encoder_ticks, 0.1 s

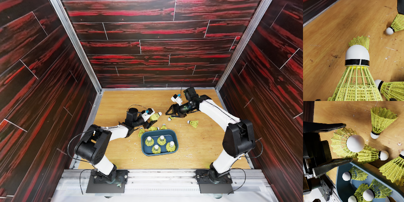R joints 19 98 80 -47 -45 17, 326 -64 196, 3 76 -65, 24 -63 -74, 63. L joints -25 93 38 30 30 22, 344 48 133, 49 -79 -37, -87 -48 -12, 62. Camera -118 45 884, 63 2 -77, 0 -100 -2
2261,3167,2958,1509,1534,2239,63,1759,3108,2479,2387,2388,2294,62

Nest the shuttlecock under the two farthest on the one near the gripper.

2252,3237,3038,1557,1456,2329,64,1757,3090,2477,2398,2391,2295,57
